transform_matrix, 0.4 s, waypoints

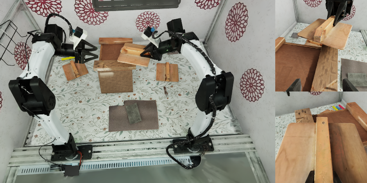R 392 -82 287, 22 85 -47, 96 -28 -7, 19. L 393 153 308, 13 -94 -32, -99 -15 6, 55. Camera -186 -29 861, 53 -2 -85, -6 -100 -2
right matrix: 0.190 0.957 0.217 0.392 0.437 -0.281 0.855 -0.082 0.879 -0.068 -0.471 0.287; gripper: 0.019
left matrix: 0.110 -0.986 0.126 0.393 -0.305 -0.154 -0.940 0.153 0.946 0.065 -0.318 0.308; gripper: 0.055

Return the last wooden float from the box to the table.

right matrix: 0.409 0.654 0.637 0.436 0.300 -0.755 0.582 -0.189 0.861 -0.047 -0.506 0.267; gripper: 0.000
left matrix: 0.115 -0.986 0.117 0.390 -0.291 -0.146 -0.946 0.152 0.950 0.075 -0.304 0.310
